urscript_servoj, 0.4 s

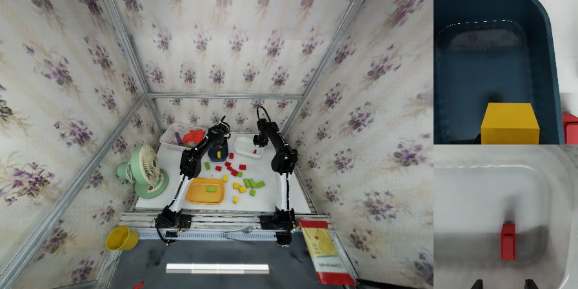R joints 5 138 136 -77 4 25, 503 -263 111, 21 -3 -98, -34 -94 -4, 26. L joints -32 138 135 -61 -7 -27, 499 29 127, 45 -11 -89, -6 -99 9, 31. Camera -148 66 854, 66 -1 -75, 1 -100 2
servoj([0.0807, 2.4102, 2.3655, -1.3464, 0.0729, 0.4384]) # right
rq_move(179) # right
servoj([-0.5599, 2.4169, 2.3640, -1.0583, -0.1249, -0.4673]) # left
rq_move(167) # left

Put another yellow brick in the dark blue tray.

servoj([0.0807, 2.4102, 2.3616, -1.3462, 0.0729, 0.4384]) # right
rq_move(177) # right
servoj([-0.5263, 2.4875, 2.2860, -0.7860, -0.0469, -0.2452]) # left
rq_move(255) # left
